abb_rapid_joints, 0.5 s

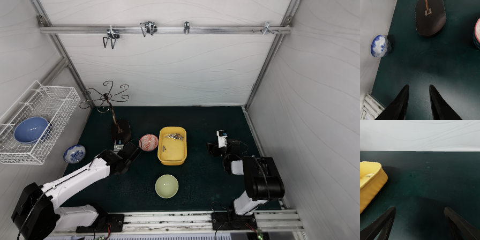R joints -2 92 25 38 -18 -1, 387 -266 64, 84 29 -46, 25 -96 -13, 92. L joints -35 72 47 -54 -39 -39, 246 262 116, 49 42 -76, 23 -91 -36, 36. Camera -136 -46 883, 65 -2 -76, -2 -100 1
T_ROB_R: MoveAbsJ [-1.7,91.7,25.0,37.8,-18.4,-0.9], vmax, fine, tool0;
T_ROB_R: g_MoveTo 91.6;
T_ROB_L: MoveAbsJ [-35.2,72.2,47.1,-54.0,-38.6,-39.3], vmax, fine, tool0;
T_ROB_L: g_MoveTo 36.4;

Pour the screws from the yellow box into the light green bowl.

T_ROB_R: MoveAbsJ [12.0,84.7,37.8,13.8,-2.5,9.6], vmax, fine, tool0;
T_ROB_R: g_MoveTo 77.0;
T_ROB_L: MoveAbsJ [-16.9,70.4,44.8,-40.7,-33.9,-24.4], vmax, fine, tool0;
T_ROB_L: g_MoveTo 40.2;
